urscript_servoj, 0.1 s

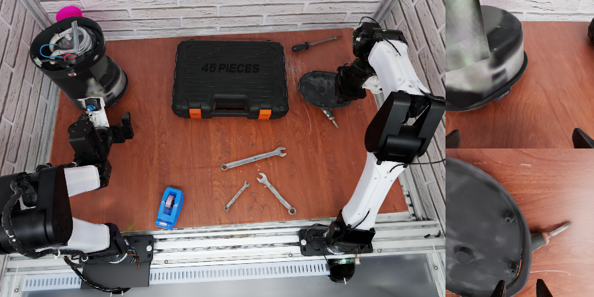R joints -9 126 110 -74 -1 81, 425 -373 90, 0 1 -100, -100 1 0, 25. L joints 9 91 22 44 7 2, 386 339 82, 91 0 -42, 1 -100 2, 94. Camera -21 19 856, 35 -2 -94, -4 -100 1
servoj([-0.1653, 2.1989, 1.9243, -1.2875, -0.0134, 1.4181]) # right
rq_move(187) # right
servoj([0.1543, 1.5891, 0.3767, 0.7759, 0.1257, 0.0399]) # left
rq_move(0) # left

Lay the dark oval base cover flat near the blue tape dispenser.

servoj([-0.1643, 2.2048, 1.9292, -1.3000, -0.0085, 1.4215]) # right
rq_move(186) # right
